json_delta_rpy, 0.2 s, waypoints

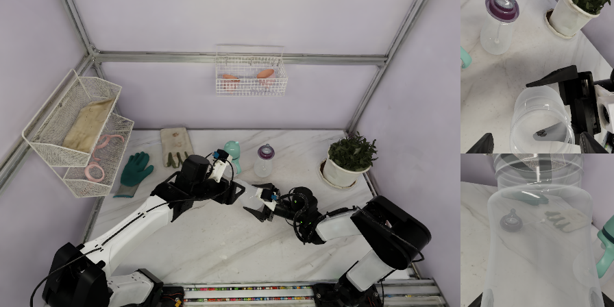R 284 -17 128, 46 87 -18, 87 -39 32, 78. L 276 48 214, 41 -73 -54, -62 -66 42, 69. Camera -143 82 870, 65 -3 -76, -2 -100 2

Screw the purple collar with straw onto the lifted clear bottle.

{"right": {"grip": 0.40}, "left": {"position": {"x": -13.3, "y": 31.6, "z": 16.2}, "rotation": {"roll": 1.2, "pitch": 0.9, "yaw": 1.3}, "grip": 0.77}}
